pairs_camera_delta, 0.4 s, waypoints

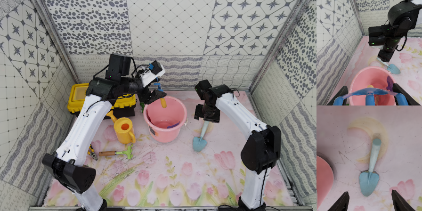R 235 69 894, 10 45 89, 97 17 -19, 67. L 6 -71 690, 81 -2 58, 33 84 -43, 71. Camera 889, 0 -63 -78

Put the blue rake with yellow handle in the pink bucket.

R: position x=+26 y=+5 z=+53 rotation rx=-12.4 ry=+1.4 rz=+12.0 grip=+1 | L: position x=+0 y=+8 z=+7 rotation rx=-2.2 ry=+0.4 rz=+0.7 grip=-41
